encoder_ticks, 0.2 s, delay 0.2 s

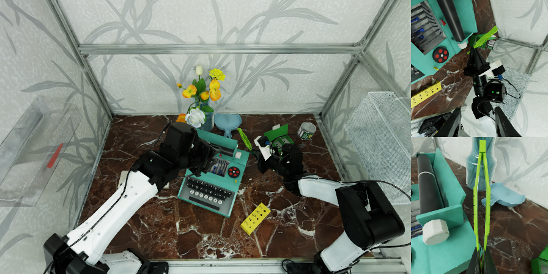R joints 15 98 44 32 -22 -15, 424 -121 121, 72 59 -37, 66 -75 10, 7. L joints -32 77 75 -34 17 -89, 301 44 287, 47 -68 -56, 47 -35 81, 40. Camera -79 74 873, 61 0 -79, 0 -100 0
2223,3167,2546,2409,1799,1882,7,1678,2922,2905,1660,2240,1040,40

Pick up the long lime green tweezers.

2254,3157,2475,2739,1668,1610,0,1678,2918,2905,1660,2240,1042,40
